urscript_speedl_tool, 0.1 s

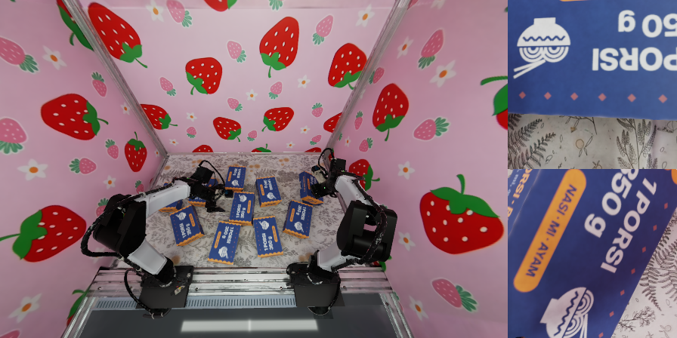R 343 688 425, 4 93 37, 93 -16 32, 74. L -154 714 374, 54 84 10, -5 15 -99, 89. Camera 800, 0 77 64, 100 0 0

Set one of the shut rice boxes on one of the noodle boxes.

speedl(in_tool([0.007, 0.002, -0.027, 0.03, 0.00, -0.04]), a=5) # right
rq_move(57) # right
speedl(in_tool([0.000, 0.000, 0.000, -0.01, -0.02, 0.00]), a=5) # left
rq_move(15) # left
